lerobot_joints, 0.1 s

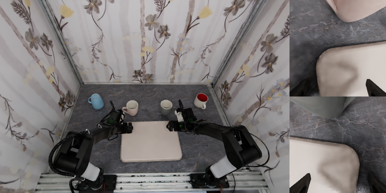R joints 19 91 41 -9 -12 18, 320 -154 30, 40 36 -84, 16 -93 -33, 94. L joints -17 87 37 -9 11 -21, 308 174 30, 42 -34 -84, -10 -94 33, 94. Camera -130 70 900, 63 -3 -77, -2 -100 2
{"right_j1.pos": 19.5, "right_j2.pos": 91.0, "right_j3.pos": 41.3, "right_j4.pos": -9.0, "right_j5.pos": -11.9, "right_j6.pos": 17.6, "right_grip.pos": 100, "left_j1.pos": -16.6, "left_j2.pos": 87.1, "left_j3.pos": 37.3, "left_j4.pos": -9.0, "left_j5.pos": 11.5, "left_j6.pos": -20.5, "left_grip.pos": 100}

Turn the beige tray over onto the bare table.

{"right_j1.pos": 20.5, "right_j2.pos": 91.4, "right_j3.pos": 41.6, "right_j4.pos": -10.9, "right_j5.pos": -11.0, "right_j6.pos": 18.9, "right_grip.pos": 100, "left_j1.pos": -17.5, "left_j2.pos": 87.7, "left_j3.pos": 37.3, "left_j4.pos": -9.9, "left_j5.pos": 11.0, "left_j6.pos": -21.3, "left_grip.pos": 100}
